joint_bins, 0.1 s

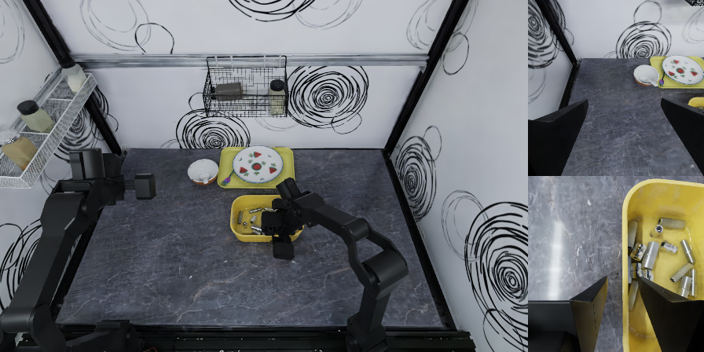R joints 26 103 66 -35 -21 -61, 312 -80 68, 9 45 -89, 100 -1 10, 36. L joints 0 70 74 -43 0 0, 355 307 301, 77 1 -63, 1 -100 -1, 86. Camera -135 -49 906, 64 -1 -77, -1 -100 0

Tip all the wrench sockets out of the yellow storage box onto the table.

129 129 127 130 128 128 110 128 128 128 128 128 128 255
